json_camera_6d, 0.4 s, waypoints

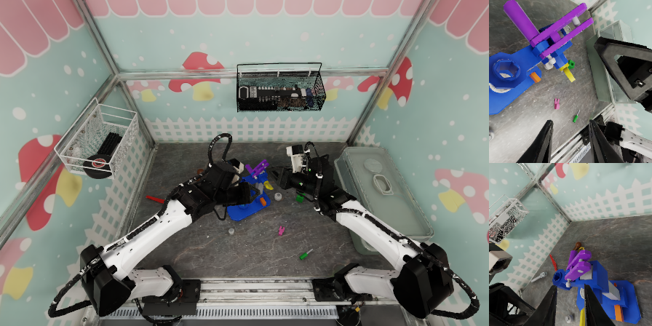R 100 28 757, -76 -29 58, 62 -4 78, 27. L 25 105 722, 68 7 73, 73 -23 -65, 36. Camera 883, 0 -63 -78
{"right": {"position": [0.100, 0.028, 0.757], "rotation": [0.207, -0.955, -0.212, 0.621, -0.039, 0.783], "gripper": 0.027}, "left": {"position": [0.025, 0.105, 0.722], "rotation": [-0.123, -0.972, 0.200, 0.726, -0.226, -0.649], "gripper": 0.036}}

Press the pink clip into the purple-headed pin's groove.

{"right": {"position": [0.116, 0.039, 0.748], "rotation": [-0.022, -0.963, -0.270, 0.611, -0.226, 0.759], "gripper": 0.027}, "left": {"position": [0.047, 0.137, 0.735], "rotation": [-0.184, -0.982, -0.041, 0.809, -0.128, -0.573], "gripper": 0.036}}
